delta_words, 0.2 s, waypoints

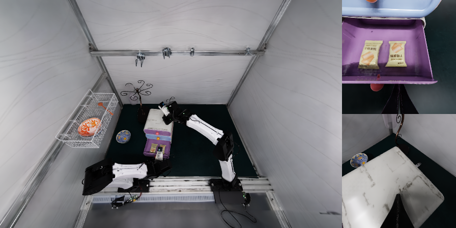R -48 663 514, -53 68 51, 69 0 72, 0. L -74 857 281, 9 72 69, 99 -1 -13, 0. Camera 903, 0 77 64, 100 0 0

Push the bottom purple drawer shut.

R left 1 down 9 away 1 tipnear 1 tipright 1 L right 12 up 13 away 37 tipaway 10 cw 1 tipright 2
